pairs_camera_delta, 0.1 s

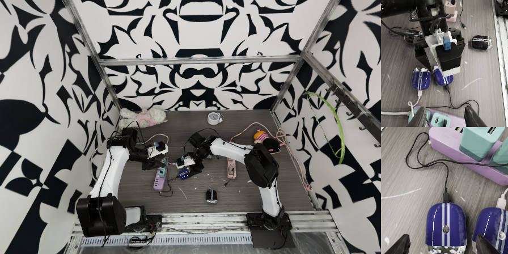R -19 233 879, -55 70 45, -43 -70 57, 69. L -130 158 757, 75 33 58, 14 77 -62, 39. Camera 901, 0 -62 -78

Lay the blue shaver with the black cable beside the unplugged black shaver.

R: position x=-2 y=+2 z=+3 rotation rx=+0.2 ry=+0.2 rz=+0.1 grip=-1 | L: rotation rx=+0.0 ry=+0.0 rz=+0.0 grip=-1
